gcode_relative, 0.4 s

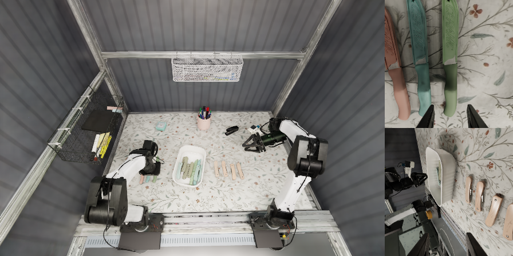R 326 -225 164, -4 86 -51, -4 -51 -86, 39. L 241 281 50, 14 -1 -99, -2 -100 0, 35. Camera -129 68 880, 64 -1 -77, -2 -100 0

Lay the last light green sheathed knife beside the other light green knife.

T1 G91 G1 X0.0 Y0.0 Z0.0 A0.0 B0.0 C0.0 S40.1
T2 G91 G1 X0.4 Y-0.4 Z1.0 A0.0 B0.0 C0.0 S36.2
